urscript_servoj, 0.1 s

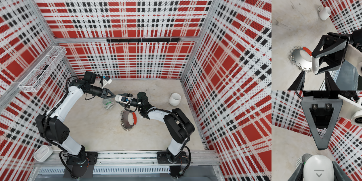R joints 36 97 52 45 -35 -32, 331 59 236, 31 95 -2, 82 -26 51, 50. L joints -13 95 93 -62 48 7, 335 97 264, 11 -80 -59, -57 -54 62, 36. Camera -127 -66 875, 64 0 -77, 0 -100 -1
servoj([0.6279, 1.7008, 0.9034, 0.7848, -0.6177, -0.5580]) # right
rq_move(118) # right
servoj([-0.2288, 1.6621, 1.6272, -1.0759, 0.8419, 0.1186]) # left
rq_move(156) # left

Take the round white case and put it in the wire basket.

rq_move(136) # right
servoj([-0.2519, 1.6796, 1.6039, -1.0076, 0.8048, 0.0660]) # left
rq_move(158) # left
